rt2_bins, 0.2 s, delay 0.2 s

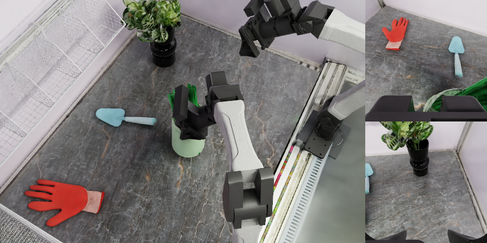R 335 -298 229, 74 1 -67, 1 -100 -1, 73. L 345 51 160, 62 38 -69, 50 -86 -2, 9. Camera 73 480 1094, 28 -43 -86, -83 -56 1

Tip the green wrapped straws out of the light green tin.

0 128 128 128 128 128 128 4 128 129 128 128 128 128 255
